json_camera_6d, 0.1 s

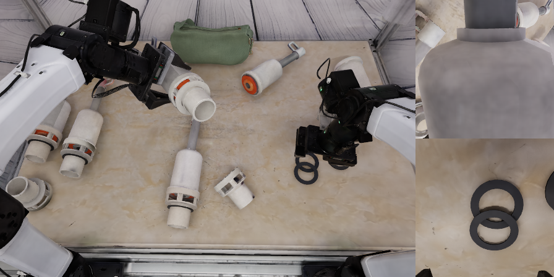R 263 44 654, -3 42 91, 98 20 -5, 78. L -69 -125 593, 68 9 72, 47 -81 -35, 72. Camera 695, -1 -47 -88
{"right": {"position": [0.263, 0.044, 0.654], "rotation": [0.201, -0.887, 0.416, 0.979, 0.197, -0.053], "gripper": 0.078}, "left": {"position": [-0.069, -0.125, 0.593], "rotation": [-0.557, -0.577, 0.597, 0.470, -0.812, -0.346], "gripper": 0.072}}

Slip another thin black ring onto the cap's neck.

{"right": {"position": [0.271, 0.059, 0.654], "rotation": [0.193, -0.862, 0.469, 0.981, 0.164, -0.103], "gripper": 0.078}, "left": {"position": [-0.072, -0.122, 0.598], "rotation": [-0.558, -0.564, 0.609, 0.478, -0.818, -0.319], "gripper": 0.054}}
